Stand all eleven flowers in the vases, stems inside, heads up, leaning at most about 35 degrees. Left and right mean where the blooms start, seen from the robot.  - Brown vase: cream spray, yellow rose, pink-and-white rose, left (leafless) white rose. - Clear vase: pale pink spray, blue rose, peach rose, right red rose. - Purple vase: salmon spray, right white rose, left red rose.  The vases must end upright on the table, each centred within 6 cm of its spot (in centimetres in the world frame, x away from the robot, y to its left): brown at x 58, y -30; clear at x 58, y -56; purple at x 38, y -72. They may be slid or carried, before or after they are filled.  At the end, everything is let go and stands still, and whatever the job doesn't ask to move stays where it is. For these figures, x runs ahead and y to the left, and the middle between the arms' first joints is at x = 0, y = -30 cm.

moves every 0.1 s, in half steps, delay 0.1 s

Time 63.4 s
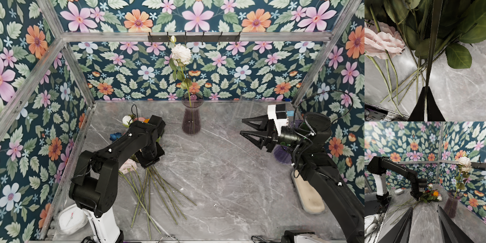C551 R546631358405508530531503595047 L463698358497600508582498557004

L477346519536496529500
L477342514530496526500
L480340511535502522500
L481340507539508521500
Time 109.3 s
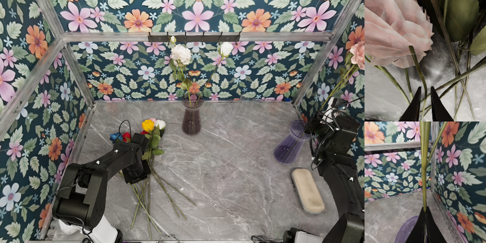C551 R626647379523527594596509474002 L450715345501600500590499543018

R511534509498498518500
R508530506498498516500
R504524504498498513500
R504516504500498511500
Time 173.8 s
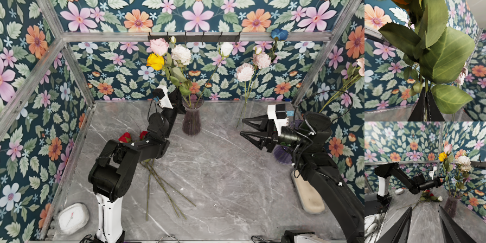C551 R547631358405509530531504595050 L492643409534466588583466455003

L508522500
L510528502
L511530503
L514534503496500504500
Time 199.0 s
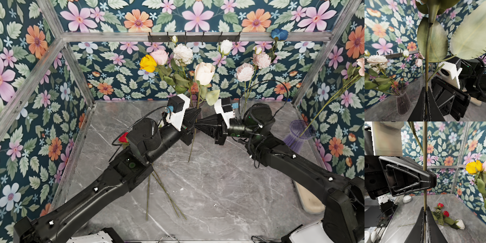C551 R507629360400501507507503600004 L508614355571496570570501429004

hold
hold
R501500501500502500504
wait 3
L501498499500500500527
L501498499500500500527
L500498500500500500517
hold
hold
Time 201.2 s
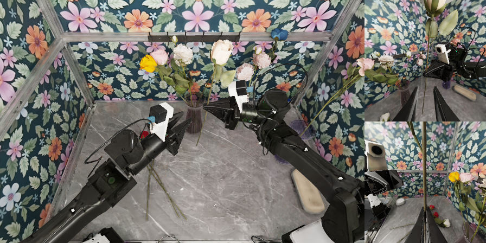C551 R517618368401499516516499599004 L497612345571494570571501429029

R550462544490534498500 L468600533454486521500
R558448547496542498500 L471604536450486523500
R563440545499548499500 L469598537450486523500
R564436544500548500500 L469592540450486523500
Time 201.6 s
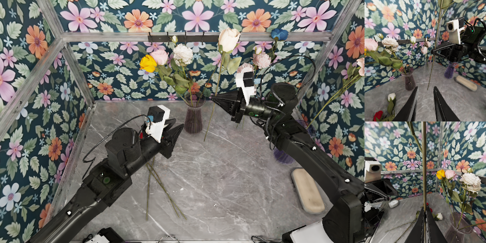C551 R524615376405502532532504595004 L492624349565514574576495435029

R564440547500550500500 L471588539450486520500
R565446548499550499500 L471588536450486520500
R567446550499552499500 L471588533450486520500
R568444548499552499500 L469586532450486520500
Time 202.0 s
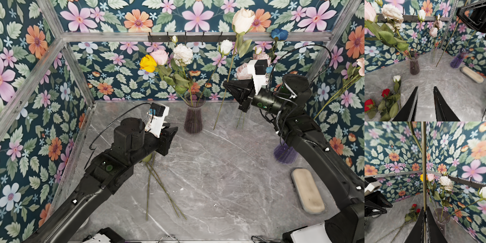C551 R536607383417503556556504583004 L486638357555542573582489444029

R570442547501552499500 L468586530450484520500
R570444547501552499500 L467586529450484520500
R572450550499552499500 L465586530451484521500
R571454554499554499500 L464586529451484521500
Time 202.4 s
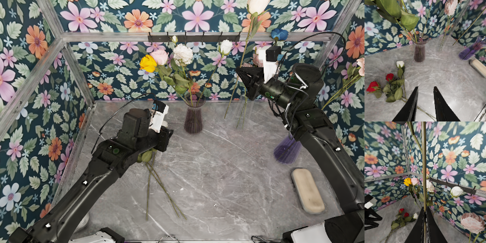C551 R545599388432503573573503568004 L483649362545560566587486453029

R572462561496554498500 L463586527451484521500
R569470564496554498500 L461586526451484521500
R572476567494550500500 L458586526451482521500
R573478568496550498500 L458586526451482521500
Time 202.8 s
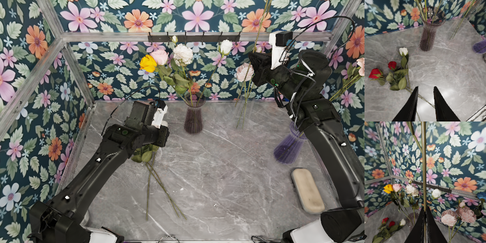C551 R555592395452503588588502547004 L478660368534578553591486462029

R569488572496544498500 L458588523450482523500
R565494574499540499500 L457588522450480523500
R556510574499532499500 L454588519448480524500
R550516576500526500500 L452588516448480524500
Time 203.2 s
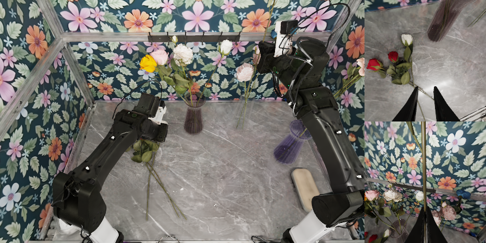C551 R566591406475506597597502525004 L474674375522591534596487473029

R533508552501516501500 L460564505461484520500
R524502543504510502500 L460560499463486519500
R520494536507506502500 L463554496466486519500
R519488537510506502500 L465554503466486519500
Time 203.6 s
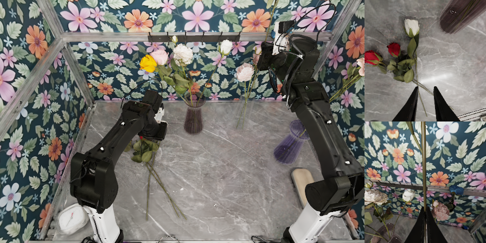C551 R571597414482510598598502518004 L470681379514597521598491480029

R515484530510504502500 L466550496468488516500
R509484527511504500500 L468546489470490515500
R507476521513502502500 L469538485473490515500
R508472520516502502500 L471534489474490513500
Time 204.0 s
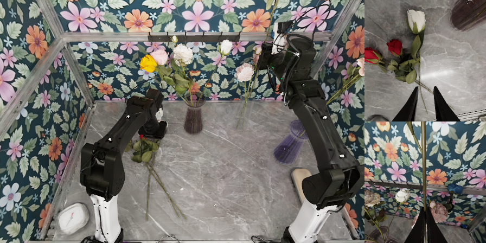C551 R573600419485512598599502515004 L468686381509599513599493484029

R509470519516502502500 L472536488474490513500
R509472519514502503500 L472538488474492513500
R507472519513502502500 L473536487476492512500
R507474519513502502500 L473534487477492514500
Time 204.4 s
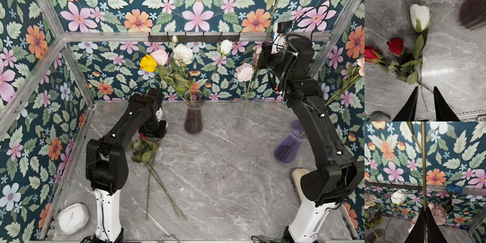C551 R574601422486511598599501514004 L467689383506600507599495487029

R507474516513502502500 L474532484477492514500
R504474510513500502500 L475526482480492511500
R501470507513500502500 L476522481481494509500
R500466503514500503500 L478520480484494510500
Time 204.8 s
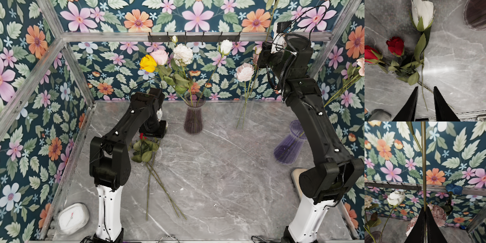C551 R575602423487512598599501513004 L466691383504600505599496488029

R500466503513498502500 L479520481484496510500
R500468503513498502500 L482520481486496508500
R499472501511498503500 L482520481486496508500
R499482501507498502500 L483518483487496507500
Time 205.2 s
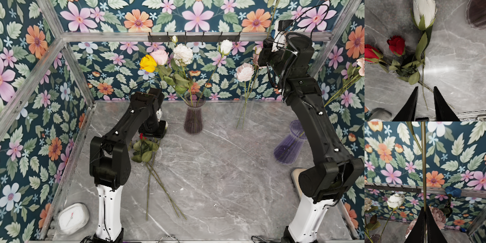C551 R575599423488507599599501512004 L465692383503600502599497489029

R496492501 L488512487491496505500
R496498501 L493504493494498503500
R497504500
R499504501
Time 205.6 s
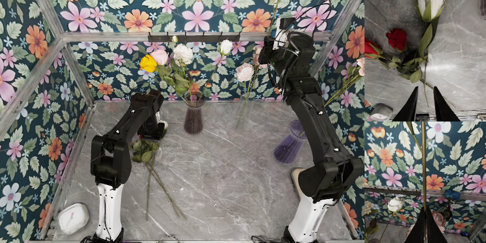C551 R575597423488505599599501512004 L464693381501600498600499490029

R499504501
R499504501
R497504500
hold
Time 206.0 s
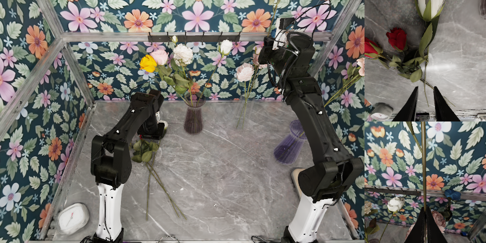C551 R575598424487505599599501513004 L464693381500600498600499490029

hold
R509522495 L501526499500502500494
R517544489 L503550497503504500494
R521568491 L503576494501506501492
R522562485500500500500 L504582496506508500500
R513538485506500503500 L507566507510508499500
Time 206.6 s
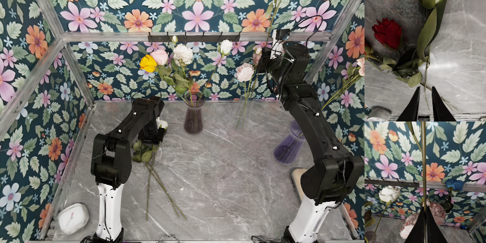C551 R577611426488513598599501512004 L463702379499600494600500490021

R506524486510498504500 L510560513511508497500
R503524489511498506500 L511546517511508497500
R506532492508500509500 L510546513509508497500
R510540490507500510500 L507548507506508500500
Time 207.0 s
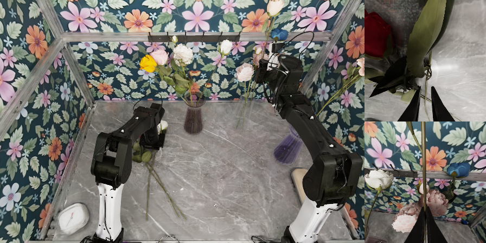C551 R579624427487515598599502513004 L463711379500600497599500490020

R512540489508500514500 L507552502503508500500
R514542489508500517500 L506540500503506500500
R513540488509500519500 L506524500503506500500
R512536489509500521500 L506512500503506500500
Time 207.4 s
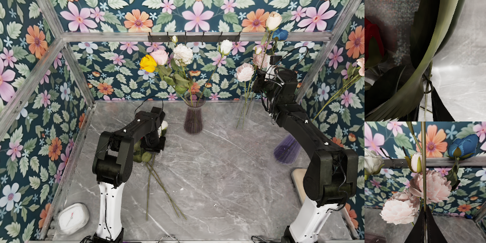C551 R580637427487517598599507512004 L463717380500600498599500489020

R512540489511500523500 L506510497500506500500
R507520490511500517500 L506510494500506500500
R507524493510500516500 L504510493499506501500
R507528496508500514500 L503508494
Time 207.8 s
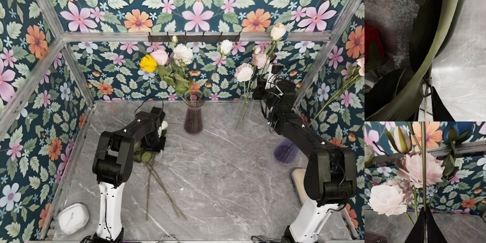C551 R582644426486514598598515512004 L463717381500600499599499489020

R509542497502500514500 L500506494
R507544499500500511500 L502504496
R504540499498500510500 L502504496
R504534496500500508500
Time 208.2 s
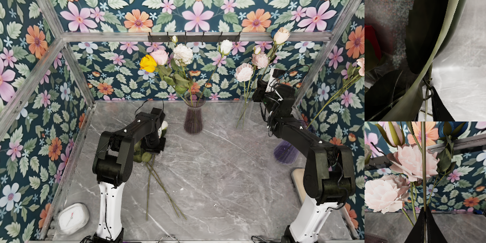C551 R583649426486511598597520512004 L463718380500600499599500488020

R504532496500498508500
R506536497498500507500
R506538497498500507500
R504538496498500507500
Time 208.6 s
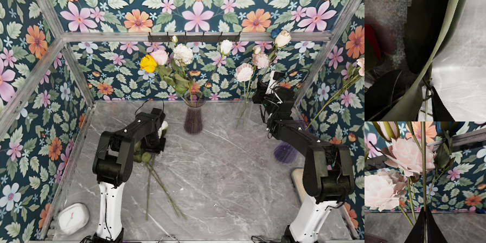C551 R584651426485510598597522513004 L463718380500600498599500487020

R504538496497500508500
R504530496497500506500
R503524494
R503520494
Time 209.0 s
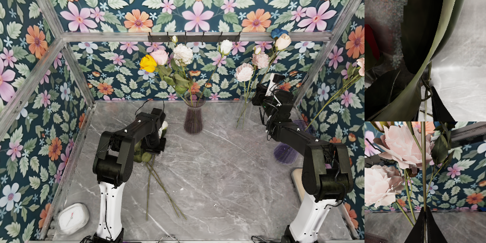C551 R584654427485509598596524513004 L464718380500600498599500487020

R503520494
R503520494
R503522494
R502518496
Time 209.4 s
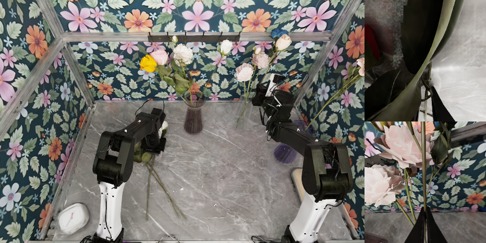C551 R584655426484509598596525513004 L464718380500600498599500487020

R501510499
hold
hold
hold
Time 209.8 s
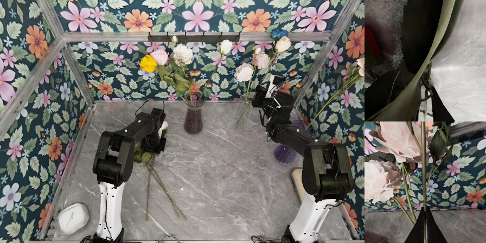C551 R584656426484510598596525513004 L464718380500600498599500487020

hold
hold
hold
hold
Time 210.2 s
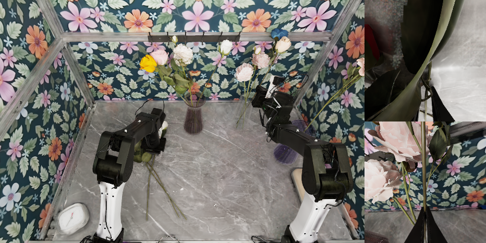C551 R584656426484510598596525512004 L464718380500600498599500487020

hold
R500500500500500500527 L500498500500500500494
R500500500500500500527 L500500500500500500494
R500500500500500500517 L499500501501500499491
L499500501501500499492
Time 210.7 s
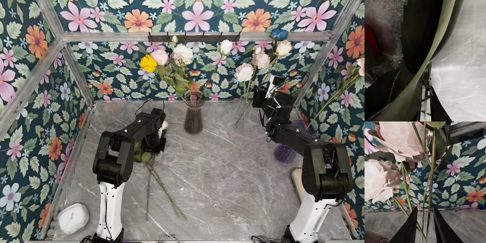C551 R584656426484510598596525512029 L464718380500600498599500487013

L500498500500500500494
L500496503501500499495
L501496504501500499495
L501496504
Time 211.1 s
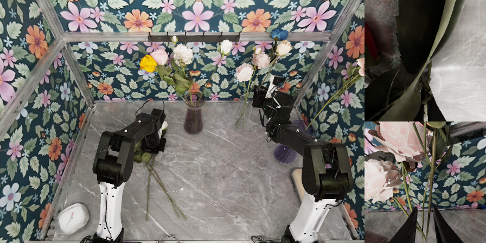C551 R584656426484510598596525512029 L463718379500600498599500487005

L500496503
L501496504
L501496504501500499504
L501496504
L501496504
L501496504
L503496503
L503496503
L503496503
L500496503
L500496503
L500496503
L503496503
L501496501
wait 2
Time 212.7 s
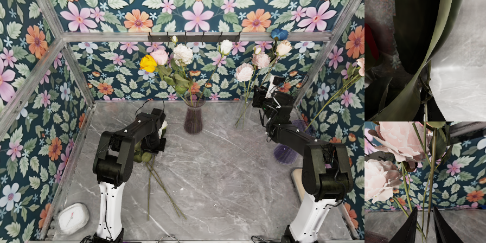C551 R584656426485510598596525512029 L464718380500600498599500487005

hold
R503498475500500500517 L499468496510500499500
R505494451500500500517 L499440490518500499500
R507488449500500500509 L499438490520500498500
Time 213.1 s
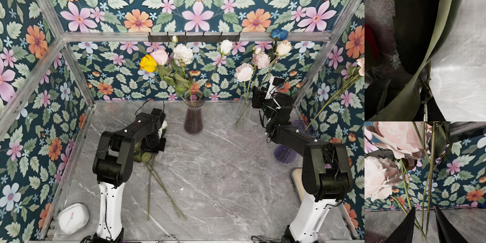C551 R585660425485512598596526512041 L463717380500600499599500487005

R506450442508500500500 L499422487524500496500
R506426439514498500500 L499422487526500498500
R504436438513498502500 L498436480521500499500
R502442438511496500500 L505430482526500498500
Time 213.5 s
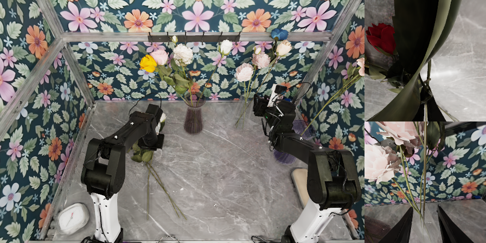C551 R586661416485515598596526510046 L463704378503599512599498486005

R496448438511492500500 L510426485531500498500
R492454439510490499500 L512430483531500498500
R480448436511484497500 L520424486537502495500
R471444434511478497500 L526422489541502494500
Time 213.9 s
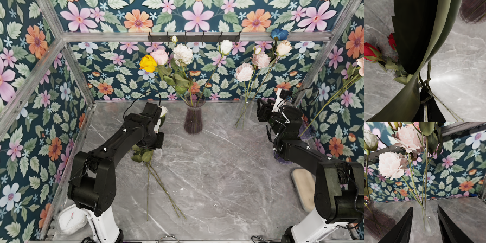C551 R587659408483514598596526512046 L466692375506596526599498483005

R469448444511478497500 L523440492536500494500
R459450445510472496500 L528436495538500491500
R449458446509466495500 L528432498543500490500
R452468452507468493500 L524442499537500492500
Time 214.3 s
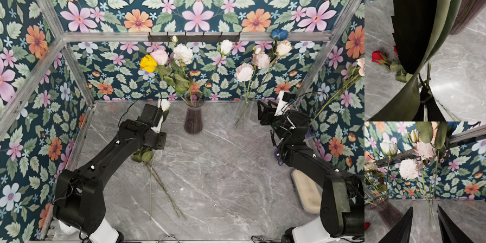C551 R583653401474510596594526523046 L470681371511590541598497479005

R449466449506464492500 L528430501541500491500
R443468446506462492500 L531424504544500488500
R450472451504466490500 L527438502538500491500
R446474446504464490500 L530428502541500488500
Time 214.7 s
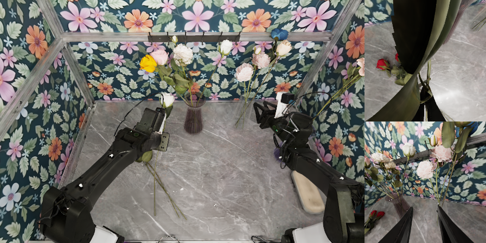C551 R576649396459507591589523539046 L475672369517581556597498474005

R443476443504462490500 L531420504546500487500
R449480449503466492500 L528432504540500487500
R448478445503464492500 L531422501543502484500
R443478443503462492500 L534416504544504483500
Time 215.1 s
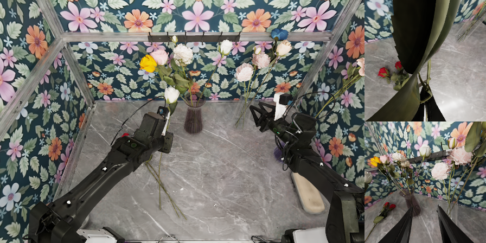C551 R570646391446506584583520552046 L480662366523570567595498470005

R448480448503464492500 L532424502540504484500
R443476443504462490500 L538416500541508483500
R439474442504460490500 L540412498541510483500
R442470445506464492500 L537420498540510484500
